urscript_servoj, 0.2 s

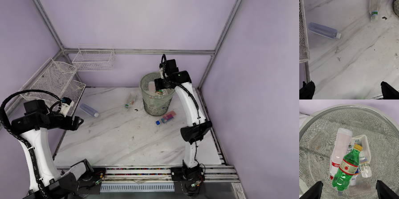R joints 18 113 138 -73 1 1, 453 -148 332, 62 19 -76, 29 -96 0, 78. L joints 28 62 85 -84 24 36, 215 344 294, 57 -14 -81, -24 -97 0, 92. Camera -122 -56 880, 63 -2 -77, -1 -100 2
servoj([0.3072, 1.9670, 2.4110, -1.2804, 0.0171, 0.0134]) # right
rq_move(41) # right
servoj([0.4973, 1.0781, 1.4800, -1.4667, 0.4172, 0.6256]) # left
rq_move(1) # left

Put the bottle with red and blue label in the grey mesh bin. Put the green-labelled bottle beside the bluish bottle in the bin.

servoj([0.3014, 1.9204, 2.3704, -1.2646, 0.0010, -0.0196]) # right
rq_move(40) # right
rq_move(0) # left
